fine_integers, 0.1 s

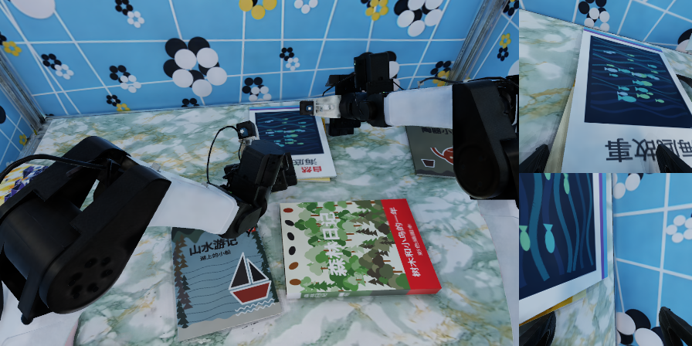R 654 -207 48, 80 24 -56, 58 -3 81, 93. L 492 -27 26, 87 -19 -45, -7 -96 27, 93. Camera 21 3 542, 65 -2 -76, -7 -100 -3
65423,-20732,4849,16214,17848,10982,9257,49177,-2681,2563,24662,1204,14659,9320

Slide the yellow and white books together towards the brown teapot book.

64014,-20102,5692,16143,18429,11073,9320,49276,-2111,3431,24911,1407,14419,9320
